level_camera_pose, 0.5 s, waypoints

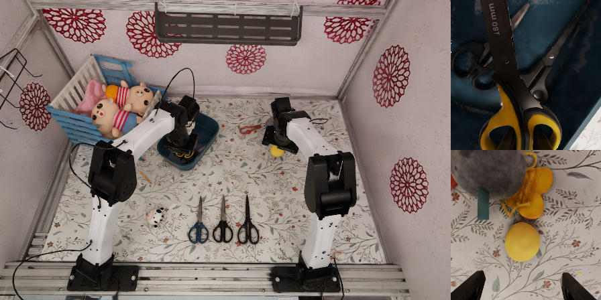R 222 832 551, 11 95 30, 94 0 -34, 79. L -126 844 521, 7 100 5, 97 -5 -23, 15. Camera 918, 2 85 53, 100 -2 0
R555708388511595530594500466079 L468711380507600505597495477015

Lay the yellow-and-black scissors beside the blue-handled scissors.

L469701382511598514597493476000
